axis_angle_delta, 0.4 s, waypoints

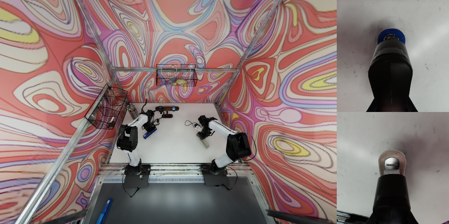R 243 -253 70, -9 -6 -99, 49 -87 1, 25. L 313 239 62, -4 1 -100, -70 -71 2, 24. Camera -108 64 896, 62 0 -78, 0 -100 0

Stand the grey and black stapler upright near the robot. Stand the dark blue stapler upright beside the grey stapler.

right position: 2.3 13.5 1.0; rotation: 0.05 0.09 -0.99 18.0; gripper: 0.0
left position: -1.2 -4.9 1.5; rotation: 0.02 -0.07 1.00 25.0; gripper: 0.0
